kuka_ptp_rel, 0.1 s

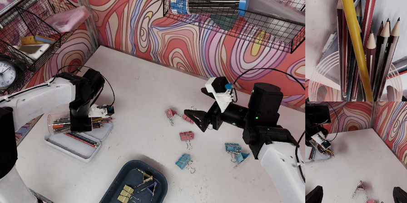R joints 18 120 95 -8 -55 -27, 476 -8 215, 22 92 -32, 97 -24 -2, 94. L joints 2 109 74 -59 -19 55, 324 374 58, -8 32 -94, -80 -59 -14, 78. Camera 135 -10 722, 48 21 -85, 40 -92 0

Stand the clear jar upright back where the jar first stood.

R: GRIP(93.6)
L: PTP_REL {A1 1.65, A2 -2.17, A3 -0.73, A4 0.18, A5 2.73, A6 1.50}
L: GRIP(67.1)
